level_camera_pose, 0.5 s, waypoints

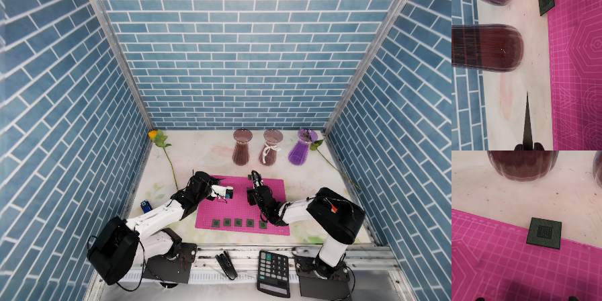R 138 844 451, -19 52 83, 97 -1 23, 55. L -41 761 444, 46 53 71, -8 82 -56, 6. Camera 887, 0 77 64, 100 0 0
R535711363481552583597499523055 L490690361546553571492582444006

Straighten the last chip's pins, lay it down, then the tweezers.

R534711371496549587600499504055 L490690361546554571492582443000
